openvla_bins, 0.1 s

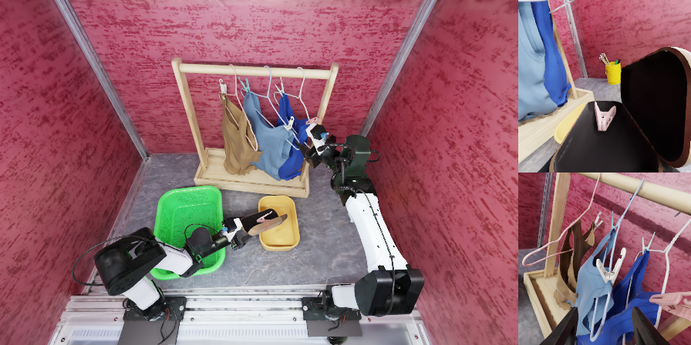R 149 -111 714, -61 -58 54, 73 -68 8, 53. L -34 195 792, 88 -37 31, 47 77 -43, 61. Camera 899, 3 -64 -77

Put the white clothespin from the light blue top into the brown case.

128 128 128 129 128 128 144 128 128 128 128 128 128 132
